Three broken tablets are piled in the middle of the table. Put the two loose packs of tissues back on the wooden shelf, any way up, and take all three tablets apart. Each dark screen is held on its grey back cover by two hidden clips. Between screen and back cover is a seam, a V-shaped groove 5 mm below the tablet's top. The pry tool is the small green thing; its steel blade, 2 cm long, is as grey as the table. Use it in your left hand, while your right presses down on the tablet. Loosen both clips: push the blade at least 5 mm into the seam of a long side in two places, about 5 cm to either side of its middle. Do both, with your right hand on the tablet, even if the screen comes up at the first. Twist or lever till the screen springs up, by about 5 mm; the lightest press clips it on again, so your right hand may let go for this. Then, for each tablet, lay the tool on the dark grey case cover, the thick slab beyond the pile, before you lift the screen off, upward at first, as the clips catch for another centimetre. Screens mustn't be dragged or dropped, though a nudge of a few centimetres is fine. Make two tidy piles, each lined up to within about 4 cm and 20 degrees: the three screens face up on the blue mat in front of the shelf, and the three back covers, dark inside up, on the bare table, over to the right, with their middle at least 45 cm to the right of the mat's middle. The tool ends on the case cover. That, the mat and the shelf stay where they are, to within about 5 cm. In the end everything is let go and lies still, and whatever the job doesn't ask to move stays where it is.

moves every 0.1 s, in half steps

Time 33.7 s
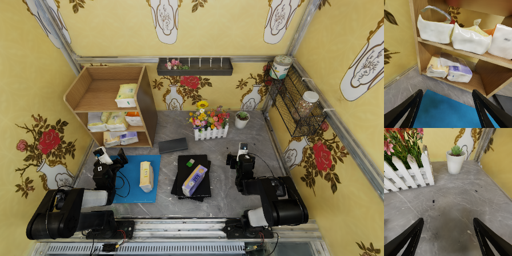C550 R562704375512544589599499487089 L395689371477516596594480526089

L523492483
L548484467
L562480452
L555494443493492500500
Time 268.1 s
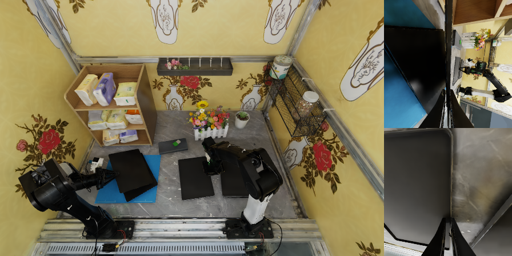C550 R521719352487599498598514512009 L406700345580541544539409515007

R502506493497500500492 L521510475490506490494
R502506493 L515520474488504494514
R502506493 L507528475487504499500
R502506493 L499532481488502507500
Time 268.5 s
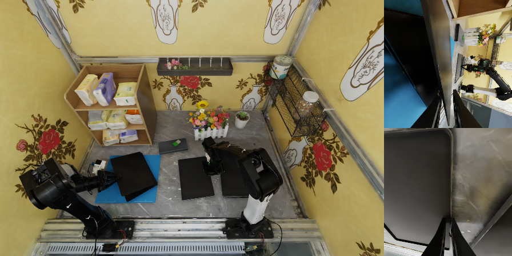C550 R521719352487599498598514512009 L407704342581543540541410515019

R502506493 L495528489485498506494
R502506493 L496526491484494505500
R502506493 L498522494484492502500
R502506493 L501516494484492499500
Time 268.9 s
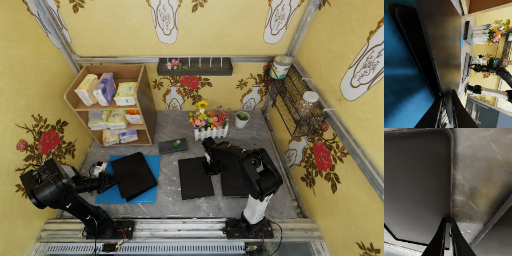C550 R521719352487599498598514513009 L406709341577551538549414516014

R502506493 L502506496485492496500
R502506493 L505504496486492495500
R502506493 L508504497486492495500
R502506493 L508506497486492495500
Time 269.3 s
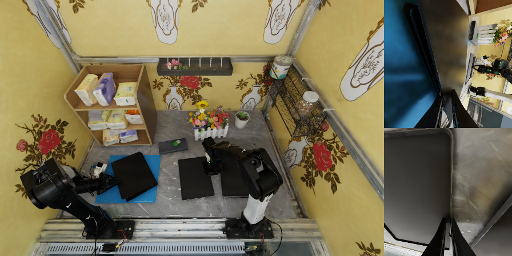C550 R521719352487599498598514513009 L405712341575555537552417518014

R502506493 L508506497486492495500
R502506493 L509500496487492492500
R502506493 L510496497488492491500
R502506493 L509494498491494492500
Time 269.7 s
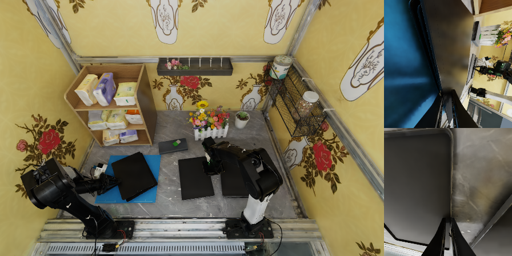C550 R521719352487599498598514513009 L405713341574556537552417521014

R502506493 L509494498491494492500
R502506493 L509494498492494493500
R502506493 L509494498492494493500
R502506493 L509494498492496493500
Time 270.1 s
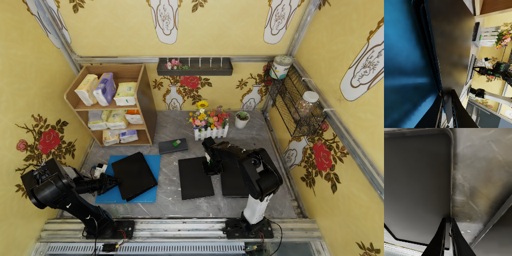C550 R521719352487599498598514513009 L405714341574556537551417523014

R502506493 L508494497495498494500
R502506493 L506494498
R502506493 L505494496
R502506493 L503494498
R502506493 L503494498
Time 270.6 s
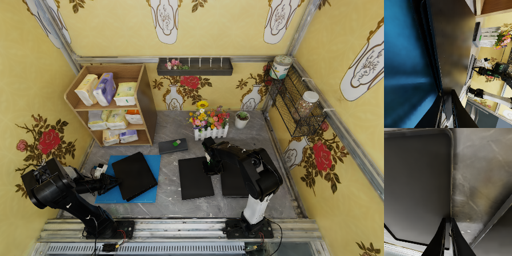C550 R521719352487599498598514513009 L405714340575556537550417524014

R502506493 L503494498
R502506493 L503494498
R502506493 L503496500
R502506493 L501496502
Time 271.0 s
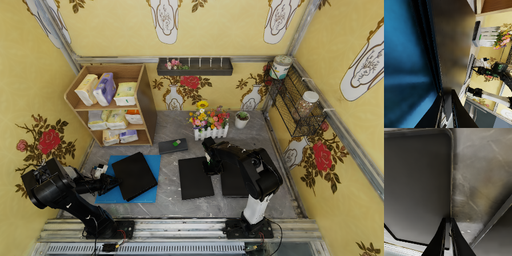C550 R521719352487599498598514513009 L406713340575555536549417525014

R502506493 L500496503
R502506493 L500496503
R502506493 L500498503
R502506493 L498498504
R502506493 L498498504
R502506493 L498498504
R502506493 L498498504
R502506493
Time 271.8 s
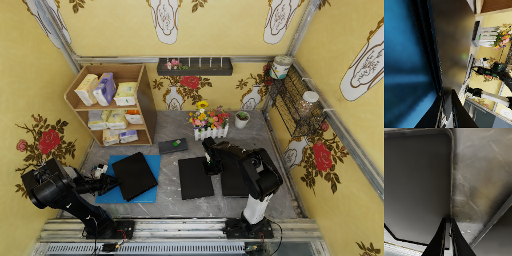C550 R521719352487599498598514513009 L406713340575555536549416525014

R502484496 L486498498501492502515
R500460497 L474500492501484502515
R512440499 L465500486501480502508
R524422502499502498492 L460506480500478503500
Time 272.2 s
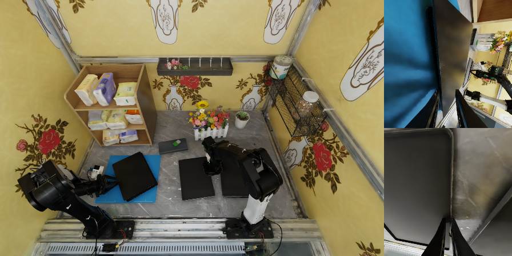C550 R522717350489599495599512512009 L402712340572554544546416528028

R551430505503504500492 L474492485498484501500
R570440508506506505492 L486476488497490502500
R576456509506504505492 L497470492497494502500
R580470501505500504492 L499458496496496501500
